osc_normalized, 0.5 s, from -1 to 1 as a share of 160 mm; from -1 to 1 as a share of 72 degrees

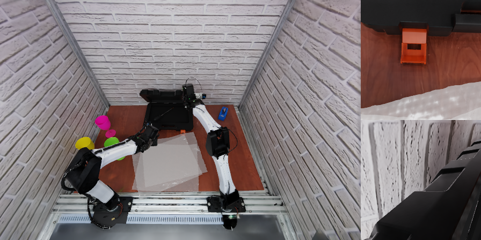R 639 -104 248, 91 3 -41, -41 -1 -91, 57. L 362 136 98, 66 3 -75, 4 -100 -1, 50. Camera -123 -50 891, 63 -1 -78, 0 -100 1

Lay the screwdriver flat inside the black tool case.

[-0.058, -0.008, -0.005, -0.001, -0.016, -0.001, -0.54, 0.000, 0.000, 0.000, 0.000, 0.000, 0.000, -0.07]
